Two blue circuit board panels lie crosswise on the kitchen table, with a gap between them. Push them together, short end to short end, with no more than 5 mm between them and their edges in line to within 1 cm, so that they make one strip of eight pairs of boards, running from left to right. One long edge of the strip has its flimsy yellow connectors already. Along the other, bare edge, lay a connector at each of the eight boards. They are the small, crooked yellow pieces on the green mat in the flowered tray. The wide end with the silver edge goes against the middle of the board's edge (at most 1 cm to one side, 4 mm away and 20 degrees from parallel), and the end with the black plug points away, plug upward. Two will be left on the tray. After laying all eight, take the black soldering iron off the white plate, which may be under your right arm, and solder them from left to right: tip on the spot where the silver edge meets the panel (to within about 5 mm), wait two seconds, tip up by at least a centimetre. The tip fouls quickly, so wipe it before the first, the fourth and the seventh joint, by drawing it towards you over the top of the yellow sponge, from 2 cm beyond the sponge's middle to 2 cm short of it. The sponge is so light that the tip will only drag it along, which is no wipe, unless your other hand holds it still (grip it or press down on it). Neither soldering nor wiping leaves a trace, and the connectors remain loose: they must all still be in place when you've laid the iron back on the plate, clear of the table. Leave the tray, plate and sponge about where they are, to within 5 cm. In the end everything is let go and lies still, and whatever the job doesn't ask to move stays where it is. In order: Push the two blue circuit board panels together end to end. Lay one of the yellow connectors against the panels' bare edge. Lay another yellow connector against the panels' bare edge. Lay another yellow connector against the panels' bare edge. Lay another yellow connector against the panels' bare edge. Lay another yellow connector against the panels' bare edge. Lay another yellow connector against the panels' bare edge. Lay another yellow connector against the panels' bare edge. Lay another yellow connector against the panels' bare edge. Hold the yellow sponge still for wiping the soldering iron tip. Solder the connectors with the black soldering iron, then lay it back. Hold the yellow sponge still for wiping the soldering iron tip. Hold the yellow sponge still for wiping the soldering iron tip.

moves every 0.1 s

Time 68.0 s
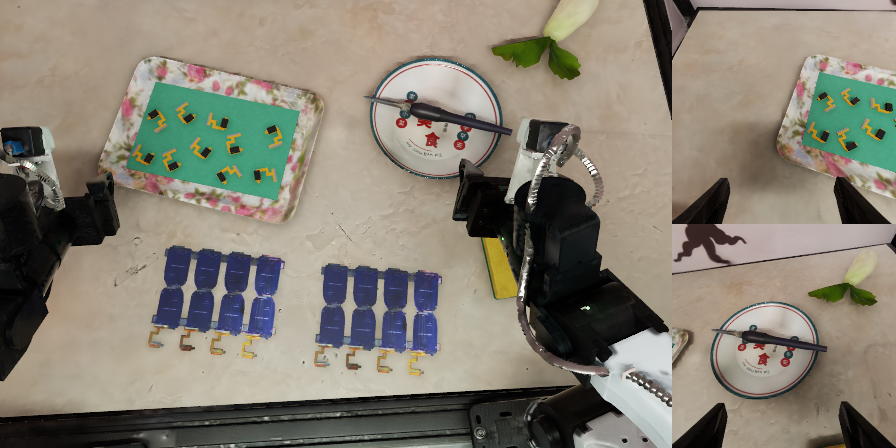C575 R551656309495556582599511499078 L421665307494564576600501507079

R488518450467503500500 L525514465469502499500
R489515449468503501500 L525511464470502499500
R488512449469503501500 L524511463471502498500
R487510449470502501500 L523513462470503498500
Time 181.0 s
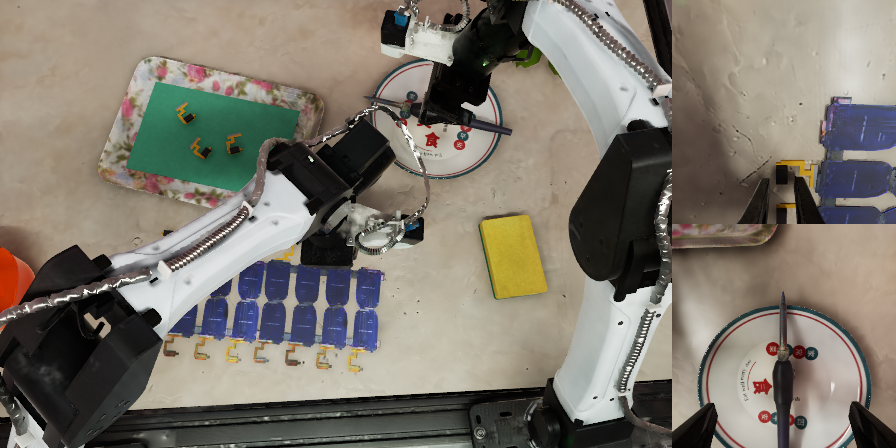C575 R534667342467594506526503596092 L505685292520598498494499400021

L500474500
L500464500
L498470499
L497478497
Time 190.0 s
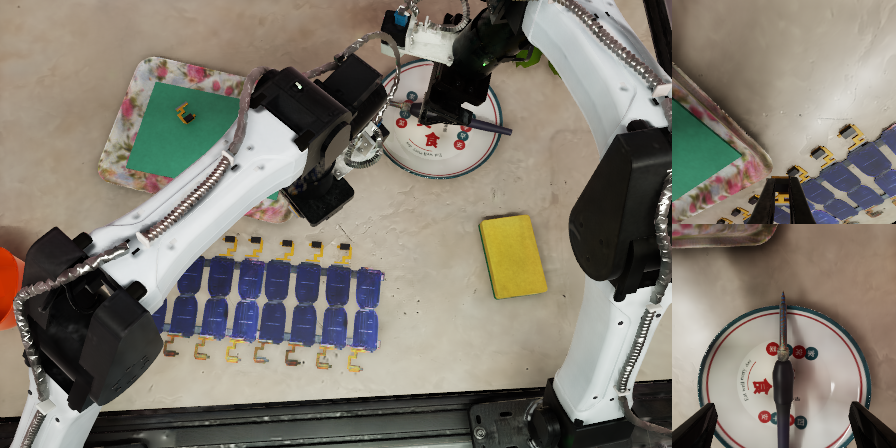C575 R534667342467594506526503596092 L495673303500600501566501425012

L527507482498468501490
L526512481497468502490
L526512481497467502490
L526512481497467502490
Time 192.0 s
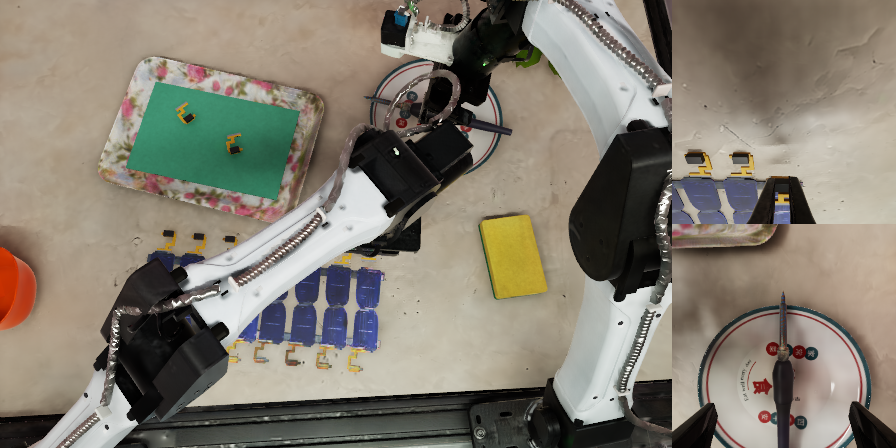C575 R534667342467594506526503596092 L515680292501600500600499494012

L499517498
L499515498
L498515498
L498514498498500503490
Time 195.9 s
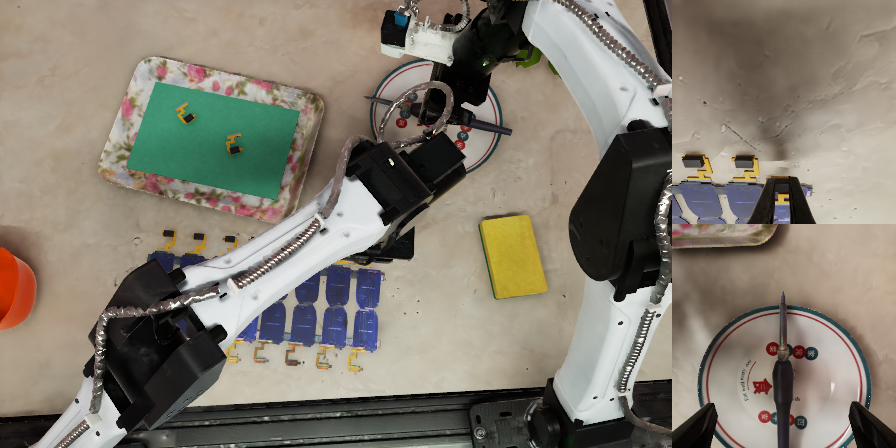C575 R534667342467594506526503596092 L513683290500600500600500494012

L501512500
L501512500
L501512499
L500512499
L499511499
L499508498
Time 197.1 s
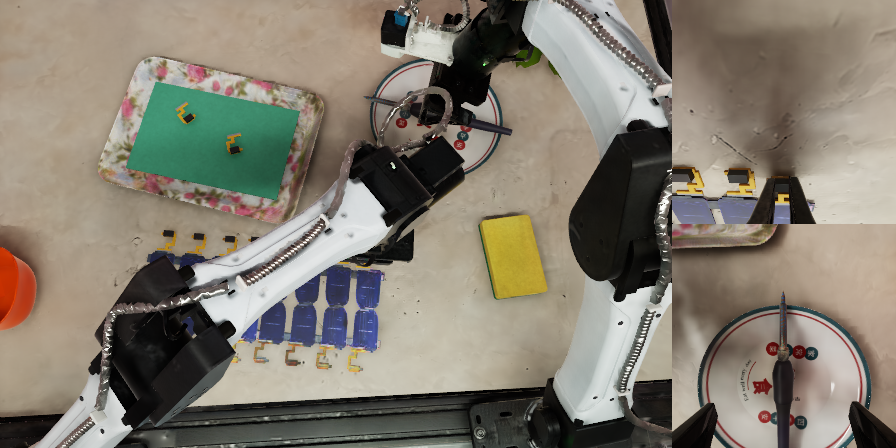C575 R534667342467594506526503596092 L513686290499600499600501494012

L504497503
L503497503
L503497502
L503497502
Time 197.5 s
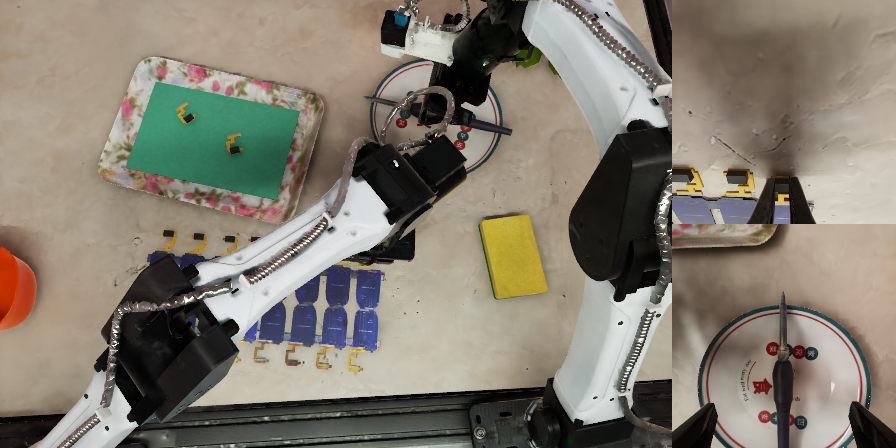C575 R534667342467594506526503596092 L513686290498600498600502494012

L503497502
L503497503
L503497502
L501497501
L500498500
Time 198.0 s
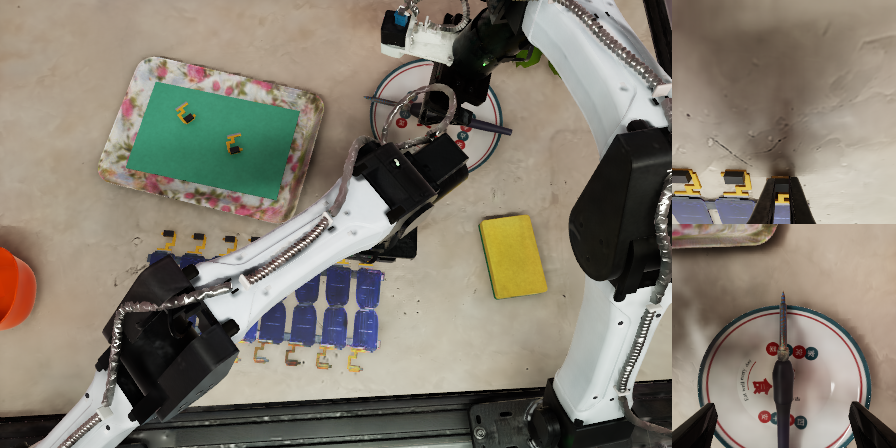C575 R534667342467594506526503596092 L514686291499600499600501494012

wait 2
L500499500499500500515
L500499500499500500515
L499499500499500501513
L498502499
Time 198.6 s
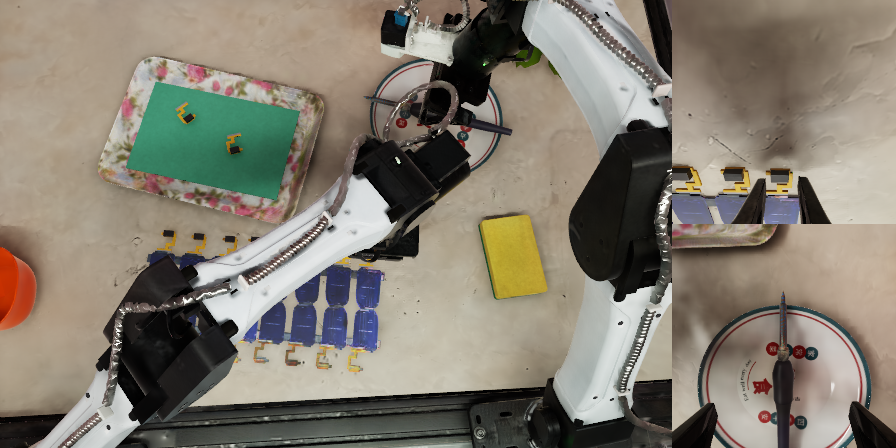C575 R534667342467594506526503596092 L515685291499600500600501494026

L498503498
L498502499
hold
hold
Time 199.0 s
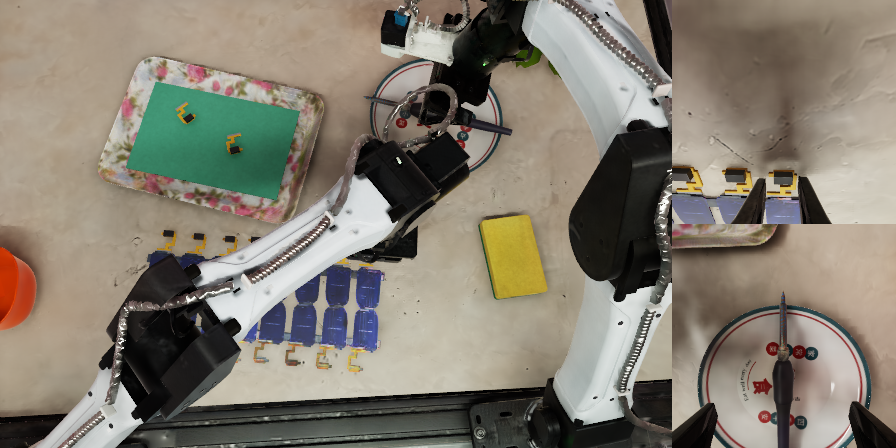C575 R534667342467594506526503596092 L514686291498600498600502494026

hold
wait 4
R500505500502500504500 L500494500
R500508501503501509500 L500487500
R499508501505501515500 L500476500
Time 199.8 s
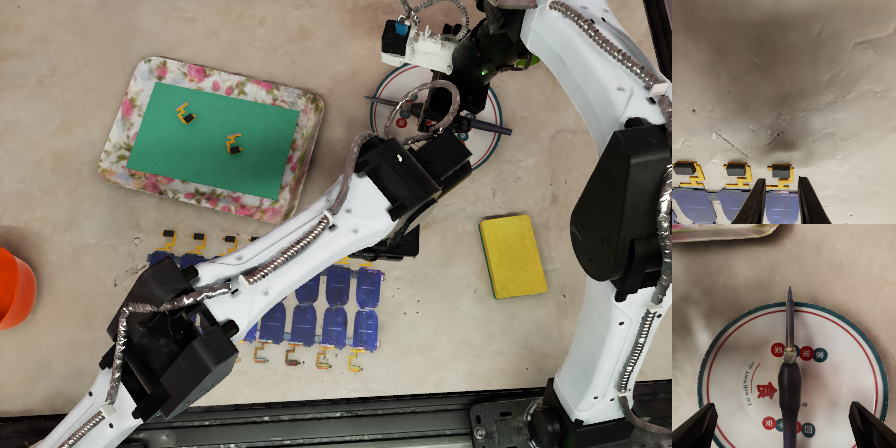C575 R535671340465594504527506596092 L515683291499600499600501494026

R498499505508501519500 L499468499
R495490510512500522500 L497477498
R492486511514499524500 L494489496
R491487511514498525500 L498488495502501496474
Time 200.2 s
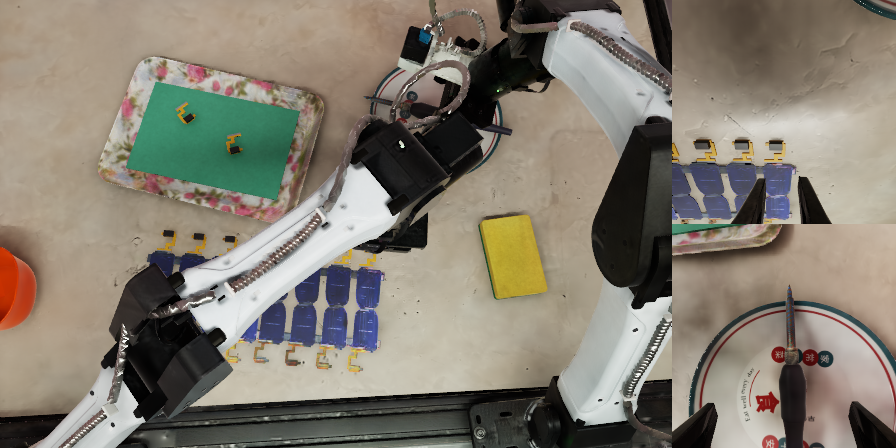C575 R536674340451587508529508595092 L516675292501600500600499494026

R491489510514498525500 L505478496506503489474
R492491510512498519500 L523473499512504481490
R492492509510498512500 L545462508518505472500
R492488509509498508500 L545465510517504475500
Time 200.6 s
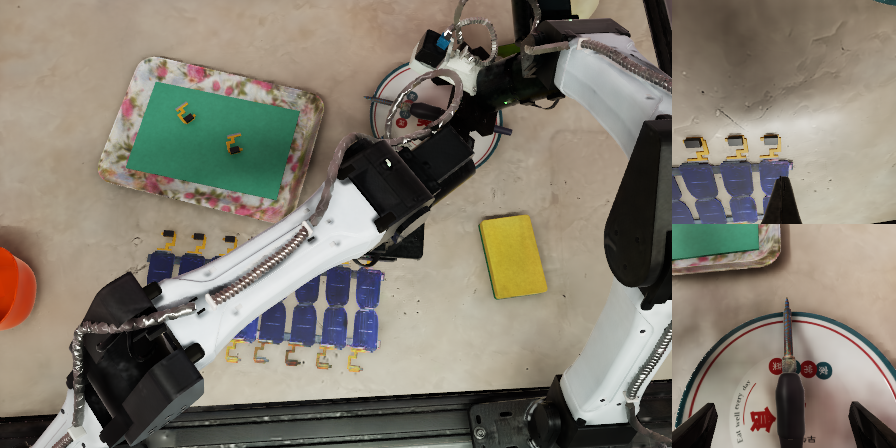C575 R535676340437577513528507596092 L516675290507600503599493492000

R494491507507498505500 L549474509516504476500
R496494503505498504500 L550482509516504476500
R497495502504499503500 L539484508513502480500
R497496501503499503500 L545478508515503477500
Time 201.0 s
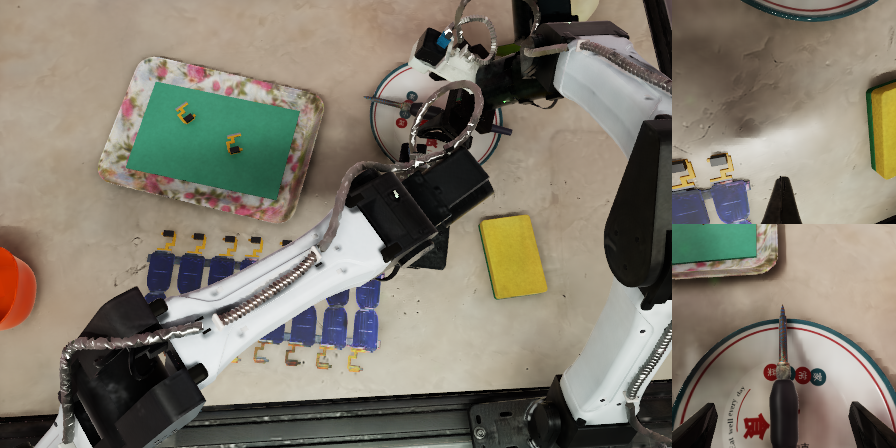C575 R535675342435575515528504596092 L527676290522597513597479486000

R497496501503499503500 L551471510518503473500
R497495501503499503500 L542469509515502477500
R497495501502499503500 L547468509517502475500
R497495501502499503500 L552466511519502473500
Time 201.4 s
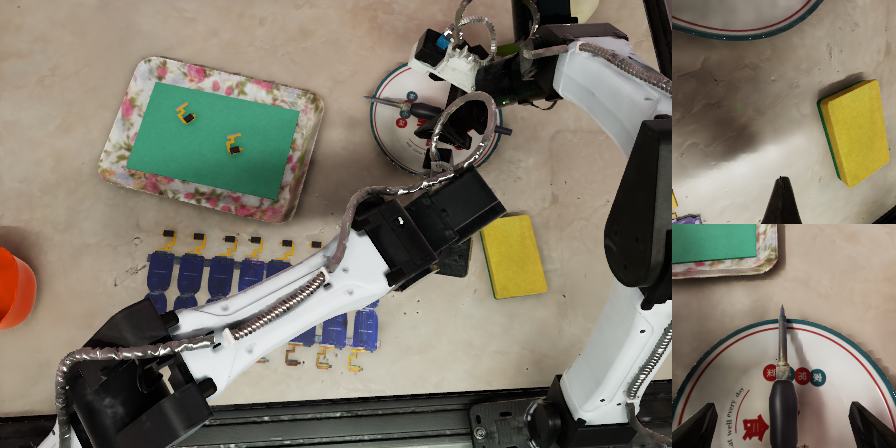C575 R534676342435574515527504596092 L539677291540589523591465479000

R497494501502499502500 L541469510516501477500
R498495501 L542469510516500477500
R499496500 L542469512517500477500
R499497500 L540473511517500477500
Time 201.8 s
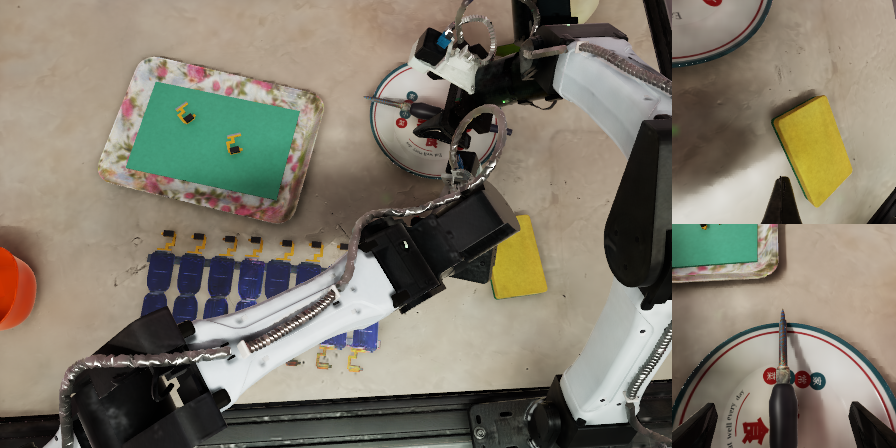C575 R534675342434573516527504596092 L548675291552580530585455473000

R500497500 L530478508513500482500
R500497500 L523487508511499484500
R500497500 L518495509511499486500
L514501508510499487500
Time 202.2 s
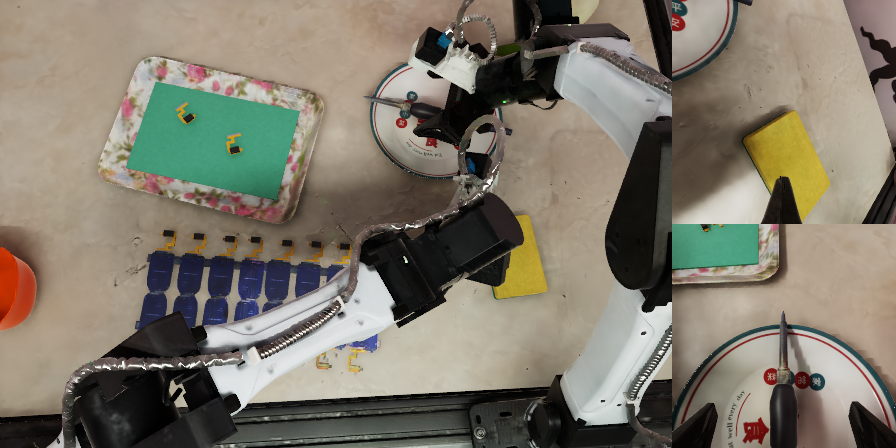C575 R534674342433573516527503596092 L555673293562570537579447467000

L513503506509500488500
L512499504508500490500
L511496504507500491500
L509493504506500493500
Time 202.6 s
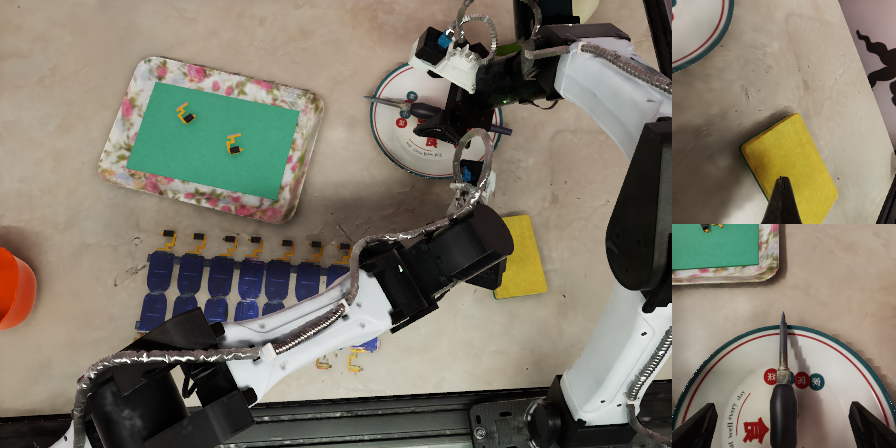C575 R534674342433573516527503596092 L556677293565565539576444465000

L507495504505500494500
L505498503505499495500
L504499503504499496500
L503499502504500497500
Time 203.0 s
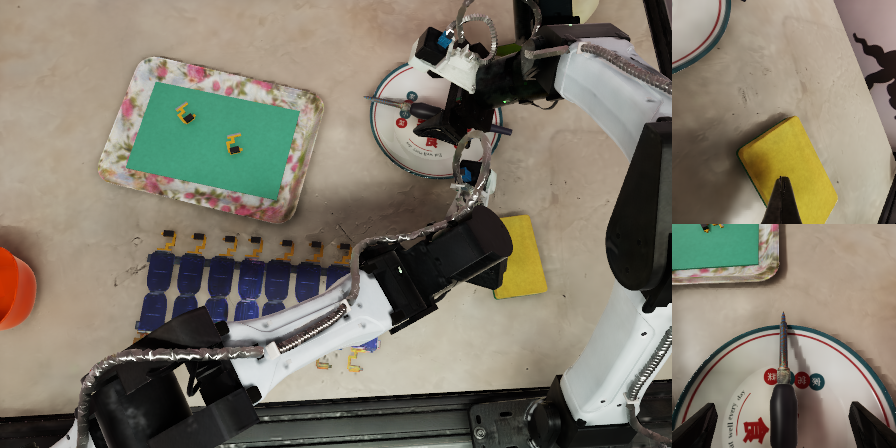C575 R534674342433573516527503596092 L557678293566563540575444465000

L503497502504500497500
L504495502504500496500
L504495502504500496500
L504495502504500496500
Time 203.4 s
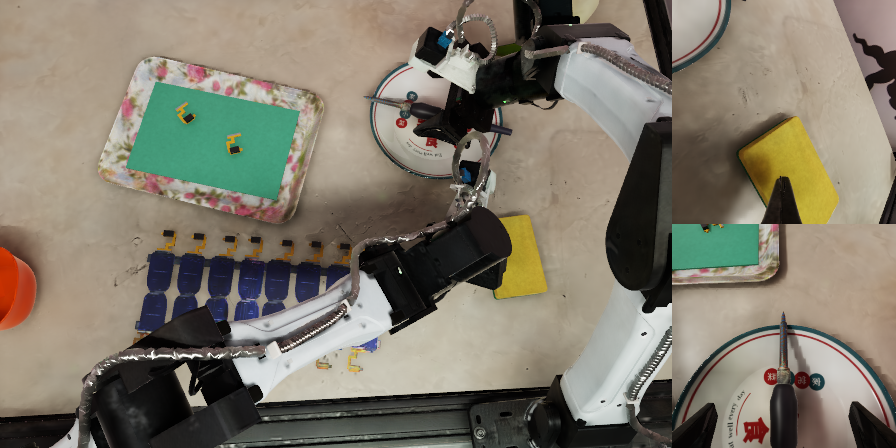C575 R534674342433573516527503596092 L557678294567563540575443465000

L503495501504500497500
L503495501503500498500
L502496501
L501497501
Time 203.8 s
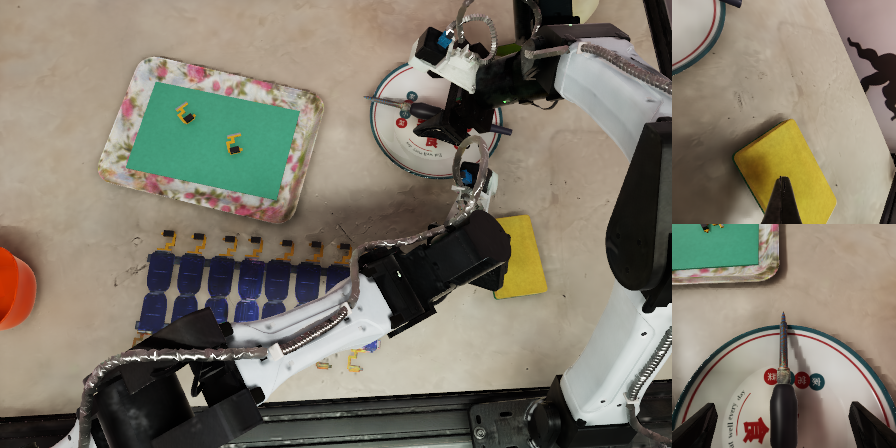C575 R534674342433573516527503596092 L558677294568560542573443463000

L500498501
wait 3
R503503500 L500503500
R505505500500499500500 L501506499
R505511500 L502511499
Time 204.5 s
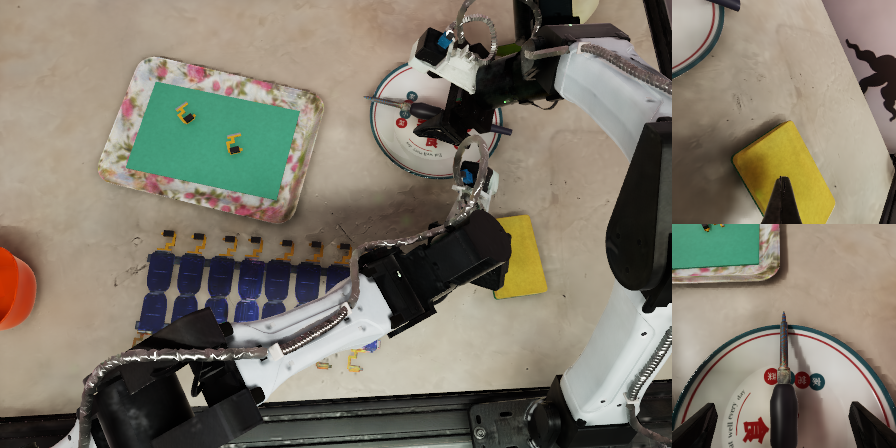C575 R534674342434573516526502597092 L558677294568560543573443463000

R505516500 L503514498
R504519500 L503515498
R503518500 L503511498
R503518501 L502507499
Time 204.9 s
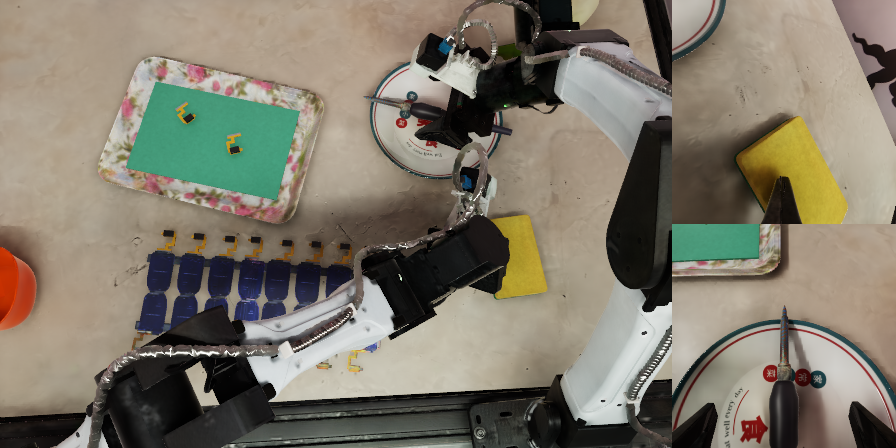C575 R534676342434573517525501597092 L558681294568560542574444463000

R503519501 L502506500
R503520501 L501508500
R502518501 L501509499
R502516500 L500510499
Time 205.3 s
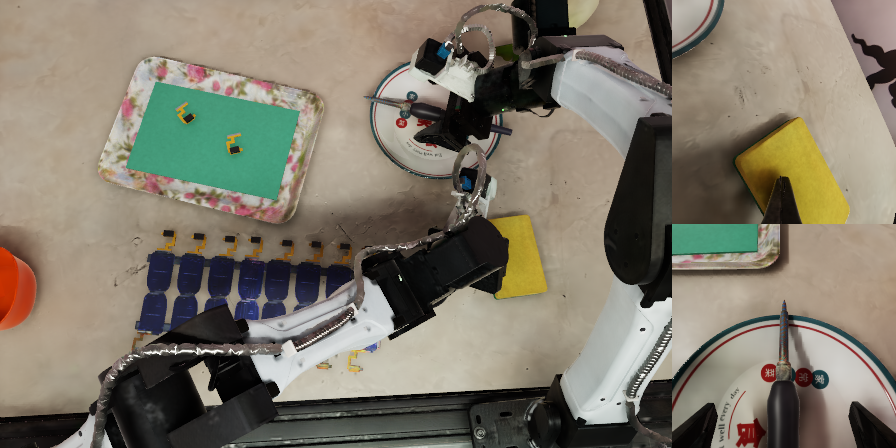C575 R534678342434573517525501597092 L559681294568560543573443462000

R502514501 L500509499
R502514500 L500508499
R503513500 L500508499
R503513499497501501460 L500508499
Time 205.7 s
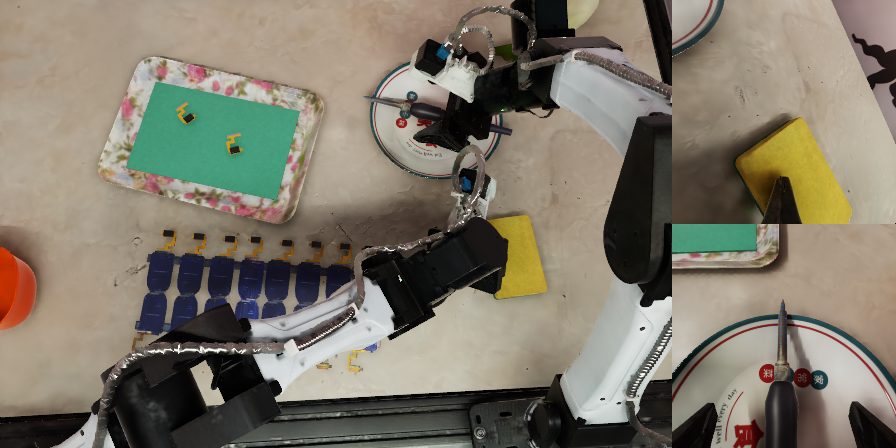C575 R534679342434573517525500597083 L559682294568559543573443462000

R503512499497501501460 L499507498
R502512499497501501460 L499507498
R502512500497500501460 L499507498
R502510499497500501460 L499506498
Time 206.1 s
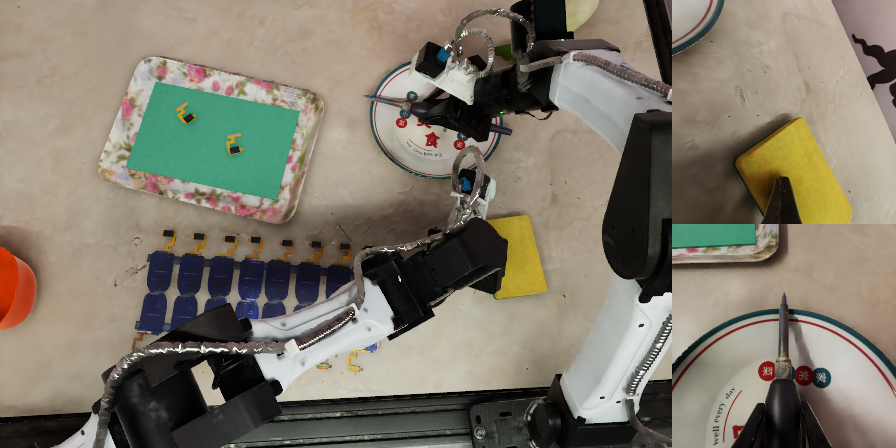C575 R535681342433573516526502597024 L559683294568559543573443462000

R501505500498500501476 L499506498
R501505500499500500478 L499506498
R501505500499500499478 L499505499
R501505500499500499478 L499504498
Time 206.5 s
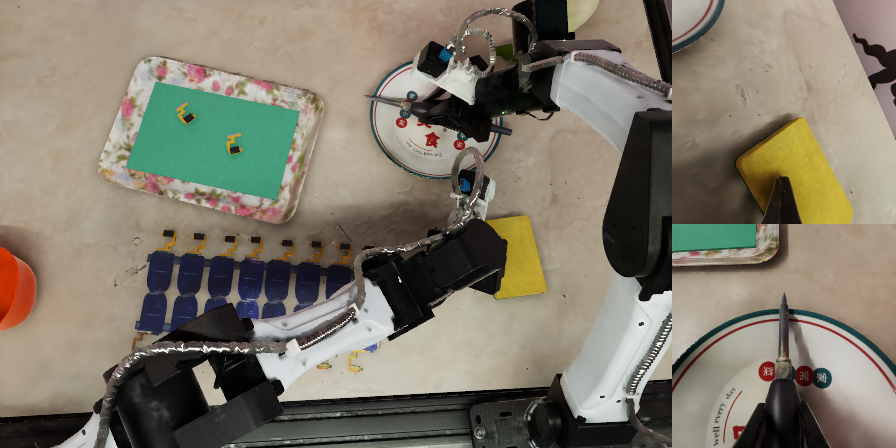C575 R535681342432572516526503597023 L559683294568559543573443462000

R501505500 L499504498
R501506500 L499503499
R501506500 L499503499
R501506500 L499503499
R501506500 L499503499
R501506500 L499503499
R501506500 L499503499
R501506500 L500503499
R501506500 L499503499
R501506500 L499502499
R501506500 L500502499
R501506500 L499502499
R501506500 L499502499
R501506500 L499502499
R501506500 L499502500
R501506500 L499502499
R501506500 L499502500
R501506500 L499502500
R501506500
R501506500 L499502500
R501506500
R501505500
R501506500
R501506500
R501505500
R501506500
R501506500
R501498500
R501491500
R501477500
R501463500499501496490
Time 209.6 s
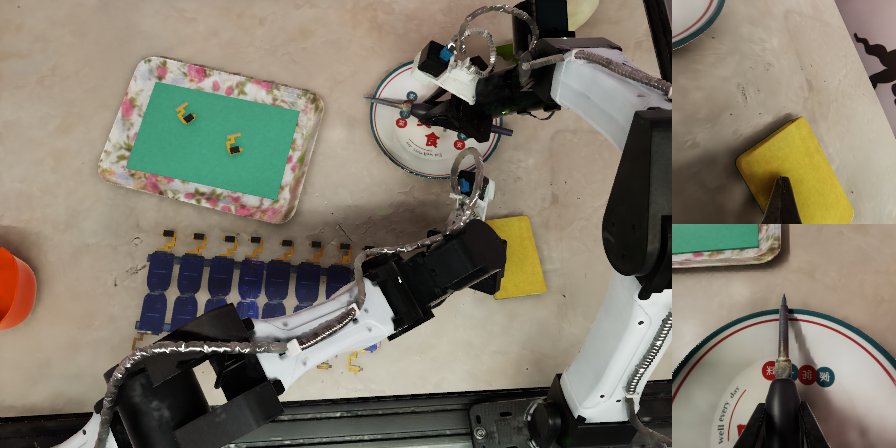C575 R535680341432572514526506596023 L559683294568559543573443463000

R509453492499502493490
R517446483499502490490
R524452472500503488490
R530462467500503488490
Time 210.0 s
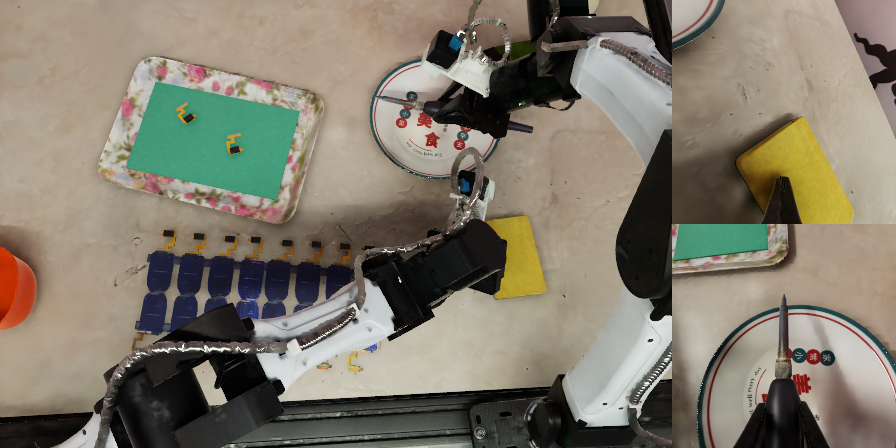C575 R539671337438577513528506596023 L559683294568559543573443463000

R531476466500502489490
R531487461498502489490
R531491460498502488490
R529488462499501488490
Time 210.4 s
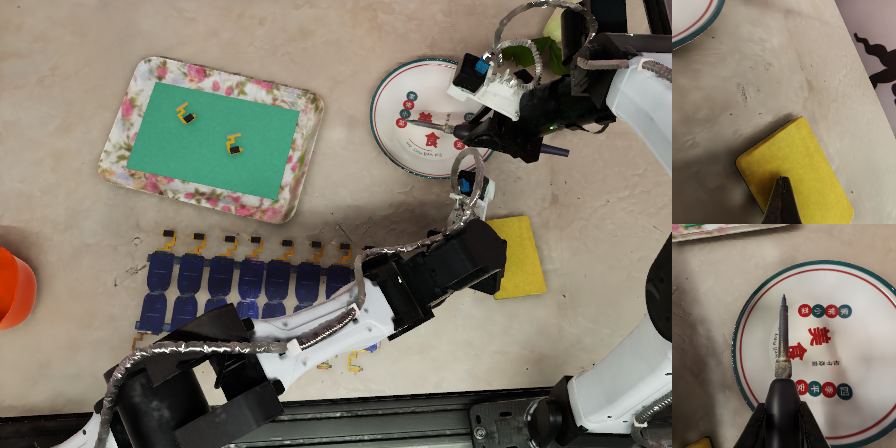C575 R549670326446583511532508594023 L559683294568559543573443463000

R530485464500501488490
R531485465501501488490
R530488464500501489490
R530489462499501489490
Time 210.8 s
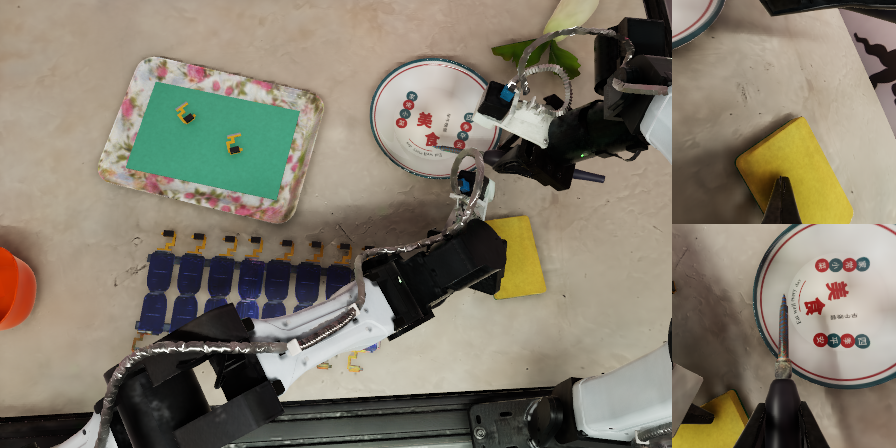C575 R558669316454588511535507593023 L559683294568559543573443463000

R530489461499501488490
R529490462499501488490
R529490461499501488490
R530490460499501488490
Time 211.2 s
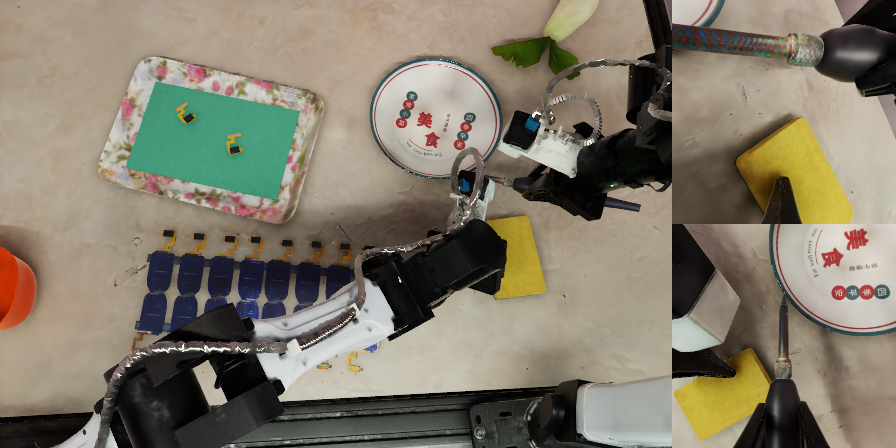C575 R566668308461591510538506592023 L559683294568559543573443463000

R529492461498500488490
R528493461498500488490
R525494464498500489490
R522495466498500490490
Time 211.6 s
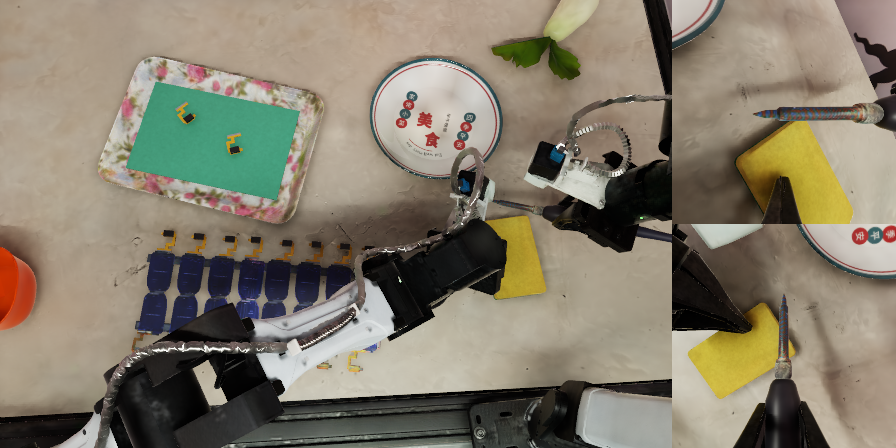C575 R576668297470595509542504591023 L559683294568559543573443463000

R517494473499499491490
R512499480499499492490
R508503484499499493490
R506506487499499494490
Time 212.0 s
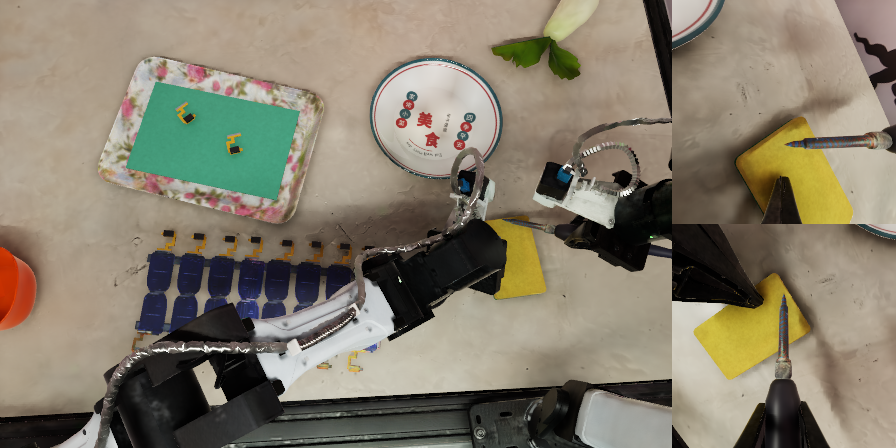C575 R579669292474596507542505591023 L559683294568559543573443463000

R506503491501499494490
R506502495502500494490
R505501497503500495490
R505500498503500495490
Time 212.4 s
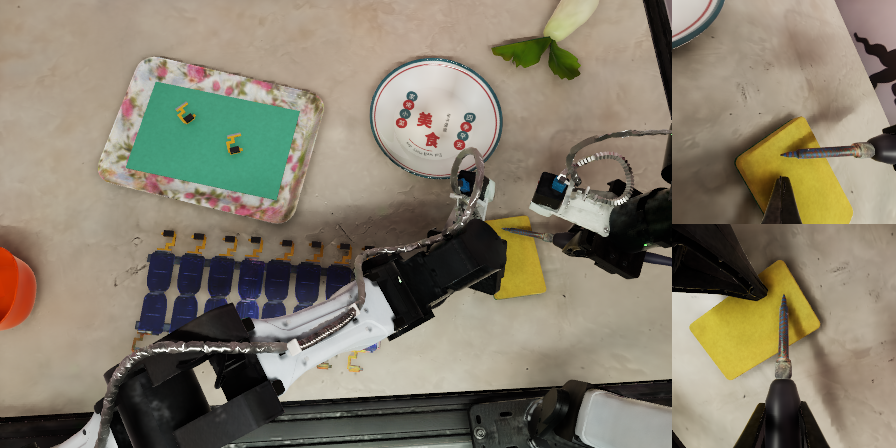C575 R580672290476597505542505591023 L559683294568559543573443463000

R504500499503500496490
R504499499503500496490
R504499499502500496490
R504498499502500496490
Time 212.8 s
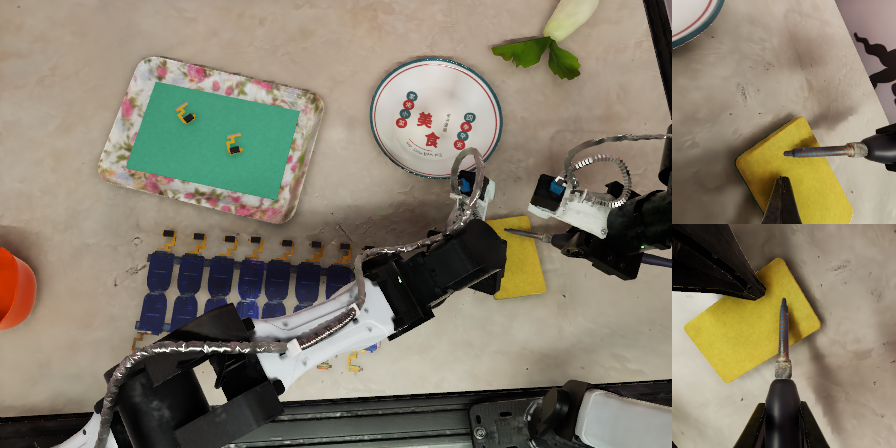C575 R580674290476597506542505591023 L559683294568559543573443463000

R504498499502500496490
R504498498502500496490
R504497498502500496490
R504497498502500496490
R504497498502500496490
R504497499501500496490
R504497499501500497490
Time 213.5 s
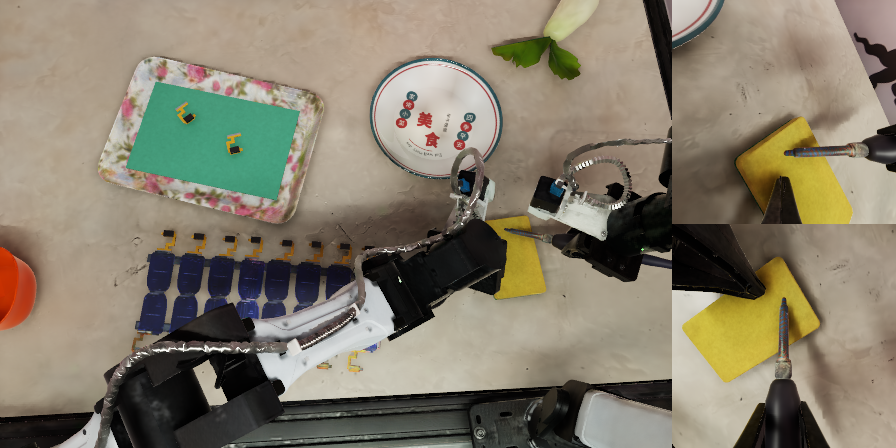C575 R580673290477597508542503591023 L559683294568559543573443463000

R503498499
R502498499
hold
hold
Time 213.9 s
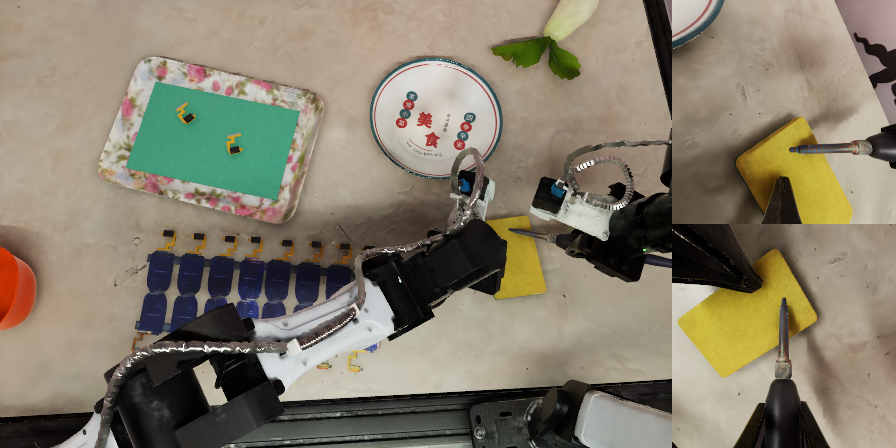C575 R581673290480598508542501591023 L559683294568559543573443463000

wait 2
R499500497
R500500494
R501500485
R501500478
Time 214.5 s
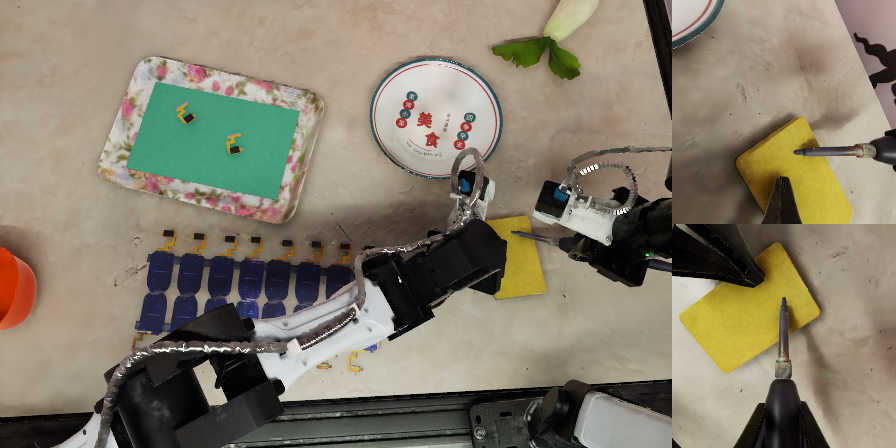C575 R582673288480598510543500590023 L559683294568559543573443463000

R501501473
R500501471498498502490
R499502470497497502490
R498502469497497502490
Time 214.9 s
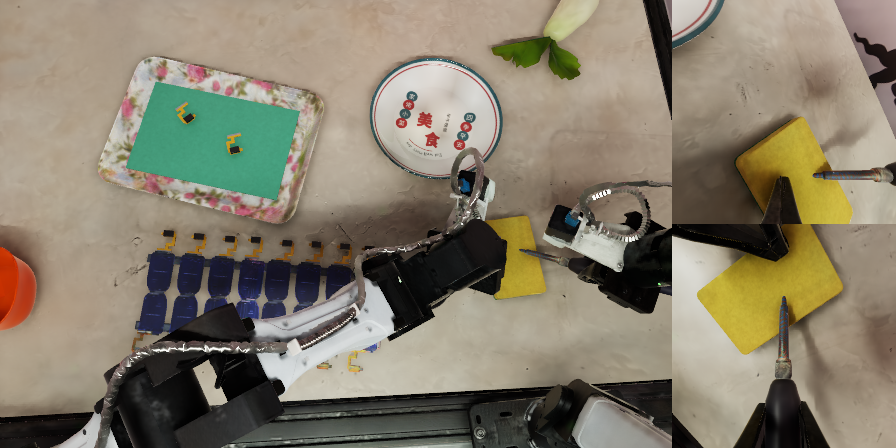C575 R584673281481598511544498590023 L559683294568559543573443463000

R497502469497497502490
R497502468496497503490
R496501474496497503490
R495502480496497503490
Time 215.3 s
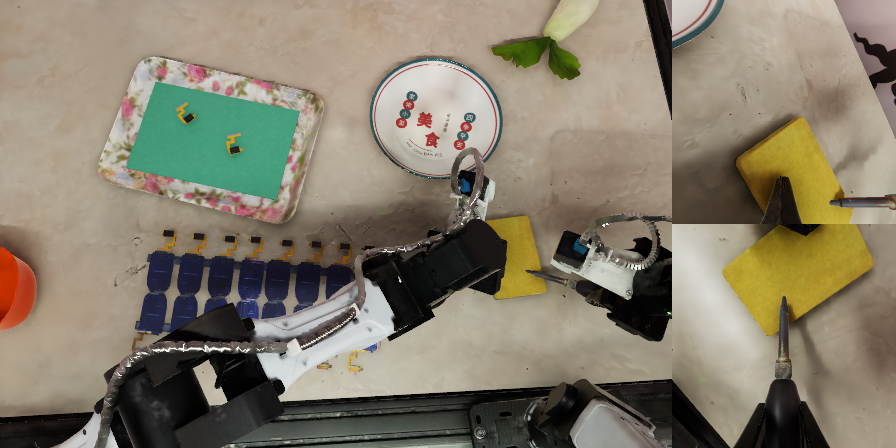C575 R585673274482598511544498590023 L559683294568559543573443463000

R494495487496497503490
R494488490497497503490
R495489493497498503490 L501497500
R496490497 L501494500500500499500
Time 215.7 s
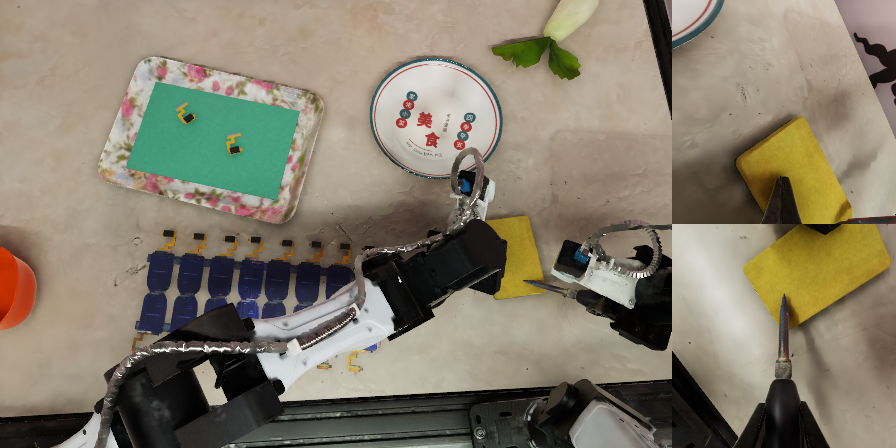C575 R585671271480598509542500591023 L559683294568559543573443463000

R497493499 L502490501501500498500
R498494500 L502486501501500497500
R498494501 L503480501501500496500
R499494502 L503475501502500496500
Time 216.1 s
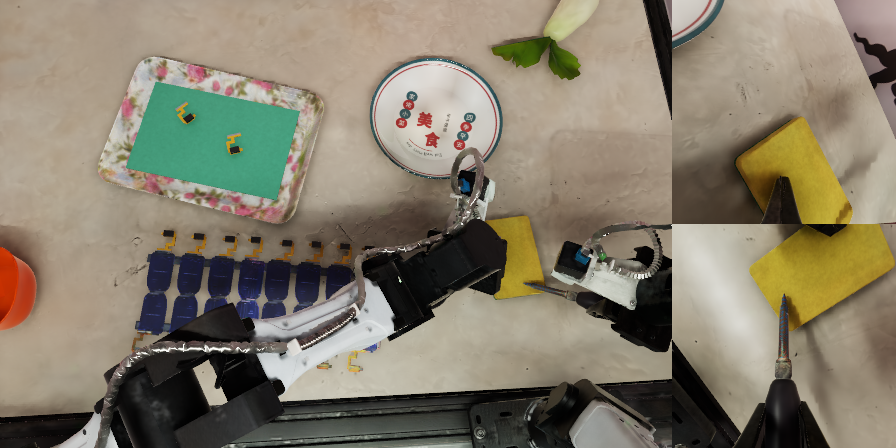C575 R585671270480598508542502591023 L559683294568559543573443463000

R499496502 L498461505502497496500
R498498501 L493448509502494496500
R498500501 L493446508502494495500
R495492501 L487447518503492494500
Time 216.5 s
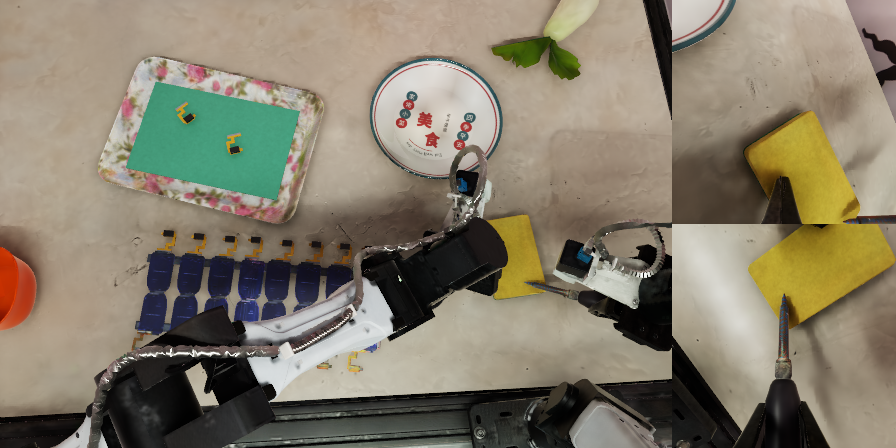C575 R585670270480598507542502591023 L556683293565564542576446465000

R493485502 L482446530505491492500
R490478502 L477443542506489490500
R491484501 L484441539507490488500
R491490499 L494438532508492486500
